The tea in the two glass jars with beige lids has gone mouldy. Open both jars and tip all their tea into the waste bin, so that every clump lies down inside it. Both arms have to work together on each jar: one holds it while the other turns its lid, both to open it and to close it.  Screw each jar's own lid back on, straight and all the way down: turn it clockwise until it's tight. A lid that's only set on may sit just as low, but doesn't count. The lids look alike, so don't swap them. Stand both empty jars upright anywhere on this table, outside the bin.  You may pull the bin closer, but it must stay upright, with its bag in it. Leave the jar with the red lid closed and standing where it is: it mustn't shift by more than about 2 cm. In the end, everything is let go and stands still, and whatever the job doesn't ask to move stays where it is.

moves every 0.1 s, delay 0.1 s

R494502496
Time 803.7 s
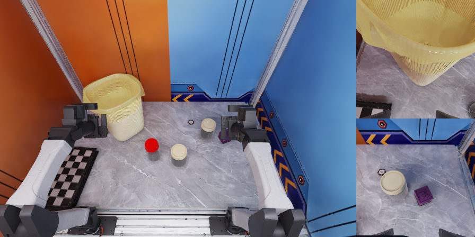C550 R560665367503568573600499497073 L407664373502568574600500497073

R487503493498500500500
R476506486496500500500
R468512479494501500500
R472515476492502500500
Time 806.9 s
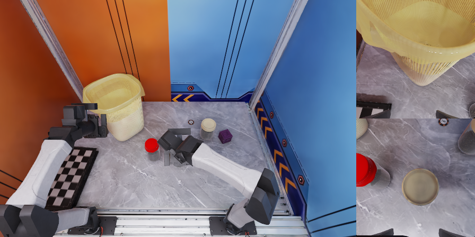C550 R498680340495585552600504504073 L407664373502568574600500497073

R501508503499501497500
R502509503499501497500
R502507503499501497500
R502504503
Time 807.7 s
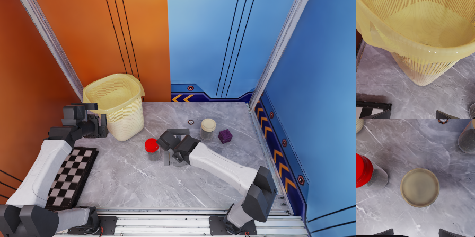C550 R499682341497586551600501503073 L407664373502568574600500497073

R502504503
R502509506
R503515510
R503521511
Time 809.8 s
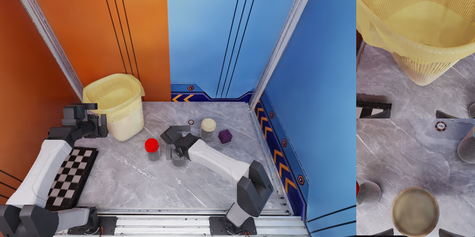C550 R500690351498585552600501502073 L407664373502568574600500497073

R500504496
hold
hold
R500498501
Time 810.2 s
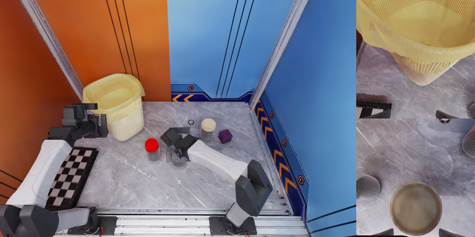C550 R500692349497586550600501503073 L407664373502568574600500497073

R500498501
R500498501
R500498501
R500498501
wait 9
R500498502
R500498504
R500499507
R499499509
R497499508
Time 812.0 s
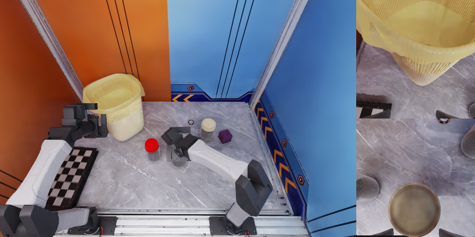C550 R501692350498586550600501502073 L407664373502568574600500497073

R495499509
R494500510
R495501510
R495501509
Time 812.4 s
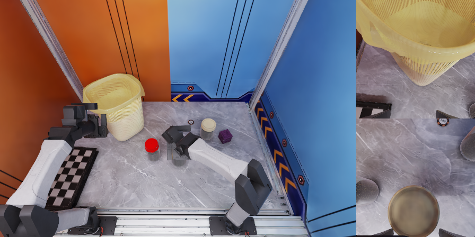C550 R501691352498586551600501503073 L407664373502568574600500497073

R496501508
R495501507
R496501506
R496502504
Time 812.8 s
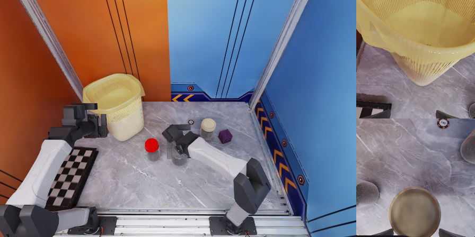C550 R501691353498586551600501503073 L407664373502568574600500497073

R496502503
R496502504
R496502503
R496501503
R498501502
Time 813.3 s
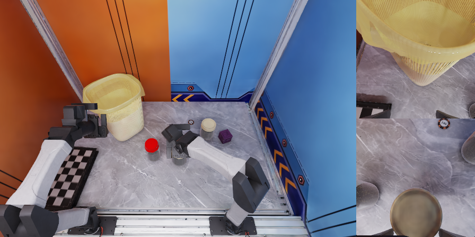C550 R500692354498586551600501503073 L407664373502568574600500497073

hold
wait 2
R499500501
R499501503
R500501505
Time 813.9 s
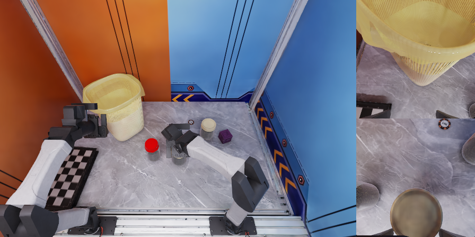C550 R500692355498586551600501503073 L407664373502568574600500497073

R501501505
R501500504
R501500502
hold
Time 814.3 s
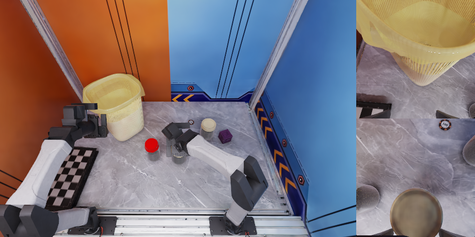C550 R500692356497586550600502503073 L407664373502568574600500497073

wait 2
R500500502
R500500503
R500500505
R500500506
R500500507
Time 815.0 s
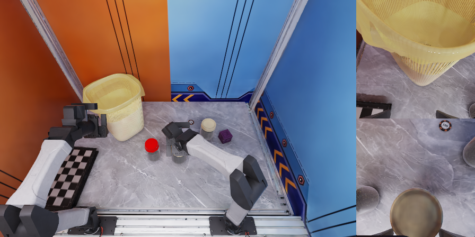C550 R500692357497586550600501503073 L407664373502568574600500497073

R500500507
R500500506
R500500505
R500500503
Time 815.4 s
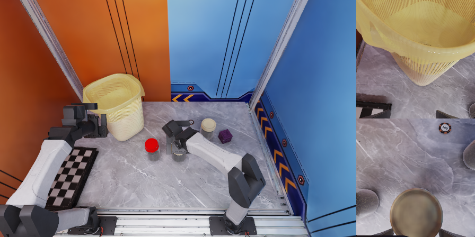C550 R500692359497586550600501503073 L407664373502568574600500497073

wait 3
R500497498
R500495495
R501489489
R502484483
R506480476501495500500
R511476471501490500500
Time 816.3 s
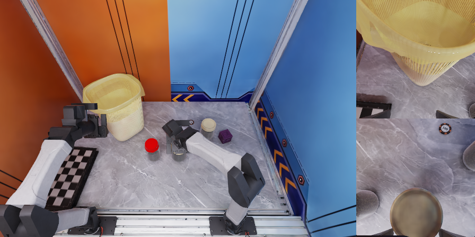C550 R500690359496586552600502505073 L407664373502568574600500497073

R512479473501491499500
R516487470498487498500
R517496469496485496500
R516501470495486495500
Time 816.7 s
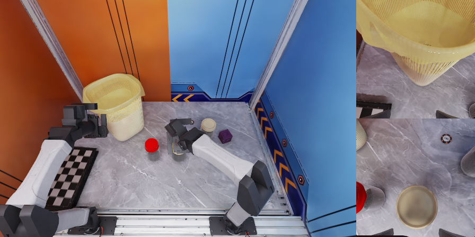C550 R502684355490584554599503513073 L407664373502568574600500497073

R512502479496489496500
R508505486497493497500
R507508490497495497500
R507508492497497498500
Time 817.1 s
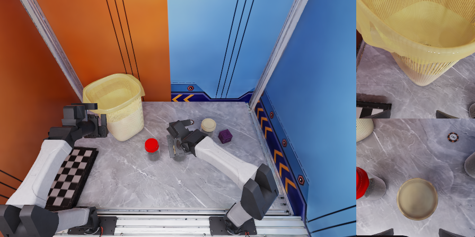C550 R502684353487584552598501522073 L407664373502568574600500497073

R506508496497498498500
R504509498498498499500
R503511499498499499500
R502510497
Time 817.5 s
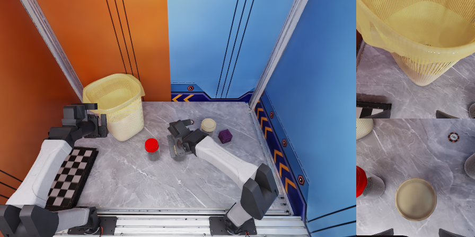C550 R503685355487584552597501523073 L407664373502568574600500497073

R502511495497499498500
R503510493497499498500
R503509493497499498500
R503508493497499499500
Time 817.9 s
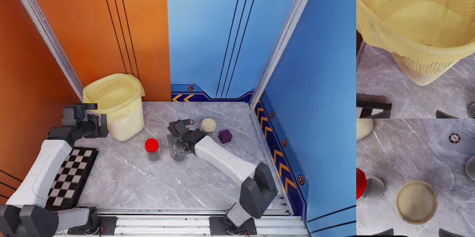C550 R503685355487584552597501523073 L407664373502568574600500497073

R504508493497499499500
R504507493497499498500
R503504495
R502501497
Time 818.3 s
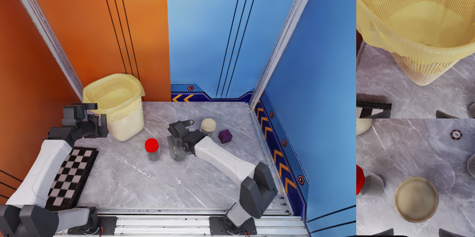C550 R503687354487585550597501524073 L407664373502568574600500497073

R502501497
R502501497
R502501497
R502501497
R502501497
R502501497
R502501497
R501501498
hold
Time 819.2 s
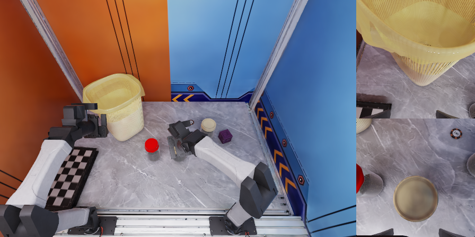C550 R504687354488586550597500524073 L407664373502568574600500497073

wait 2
R499501502 L507500497501502500500
R498503504 L513500493502505499500
R497507507 L526500487504510498500
R496510509 L536501481505514497500
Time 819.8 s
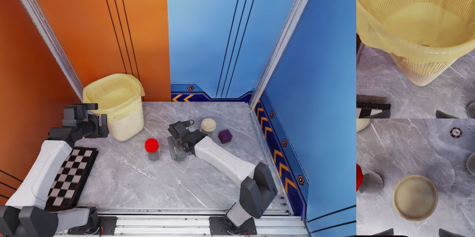C550 R504688353488586549597500524073 L409663372505566575600500494073

R495511511 L537503481504514497500
R495508512 L539504481504515497500
R494505514503501503500 L540504482504516497500
R493503515504501504500 L542505480504516496500
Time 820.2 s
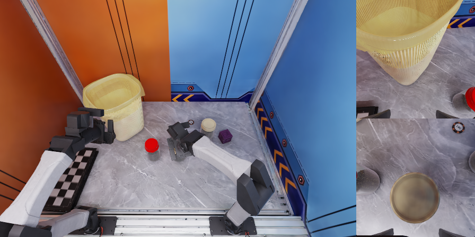C550 R504691354490588547597498524073 L423662364520561577597498477073

R493502514504501504500 L543504479504517496500
R493501512503501503500 L544504479505517496500
R494500511503501503500 L543504479505516496500
R494500511503501503500 L543504479505516495500
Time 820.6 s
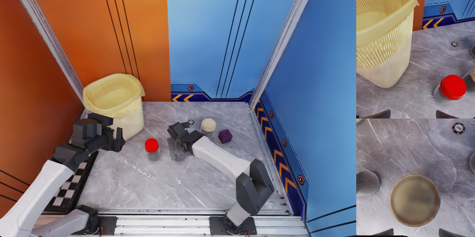C550 R504692354489588547597499524073 L435662358534556576592497461073

R494499511503501503500 L542504480505515495500
R494499511503501503500 L541503480505515495500
R495499509503501503500 L542503480505515496500
R496498507502501502500 L541503480505514496500
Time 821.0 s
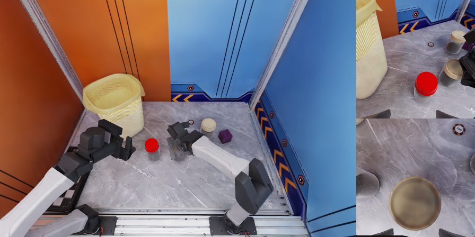C550 R503692356488586549597500524073 L450662350552549570581496442073

R497498504 L540502481505514496500
R499498502 L538503482505513496500
R499498501 L538502482505512496500
R499498501 L537502482505512496500
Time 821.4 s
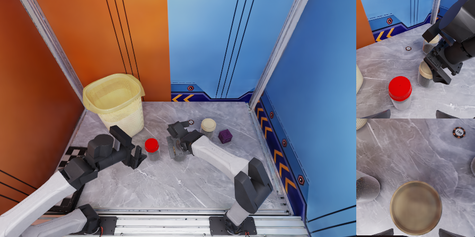C550 R503692357488586549597500523073 L463661342566543561569496428073

R499498501 L524503490504507497500
R499498500 L520504493504505498500
R499497500 L519506494503505499500
R499497501 L521508491503506500500
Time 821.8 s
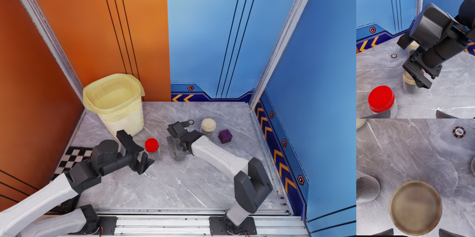C550 R503692357488586549597500523073 L470659338573538557562497422073

R499497500 L519510493502505501500
R500498500 L516513496501504502500
L512514498501503502500
L509514499501502503500
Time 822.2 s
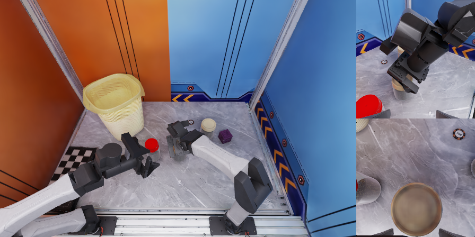C550 R502691357488586550597500523073 L475658335578534553557497418073

L509514498501502503500
L509514498501502503500
L509514498501502503500
R501501498 L508515499501502503500
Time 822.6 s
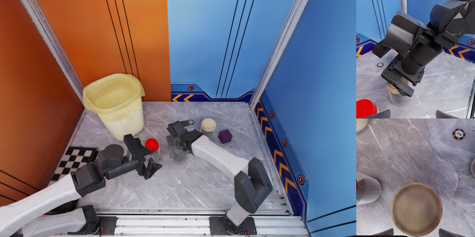C550 R502691357488586550597500523073 L478658334580532551554498416073

R501501498 L506515500500501504500
R501501498 L503516501500500504500
R501501499 L502516501499500504500
L501515501499500504500
